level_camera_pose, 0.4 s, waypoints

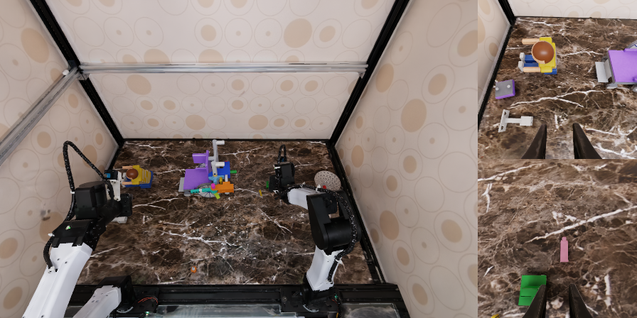R 183 838 565, 3 71 70, 100 1 -6, 24. L -384 679 384, -5 66 75, 100 0 6, 27. Camera 888, 1 77 64, 100 -1 0
R546709391503571570600501494024 L404670346495566575600500506027

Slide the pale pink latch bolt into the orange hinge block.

R547710393506571570600499493024 L404670346495565576600500506027
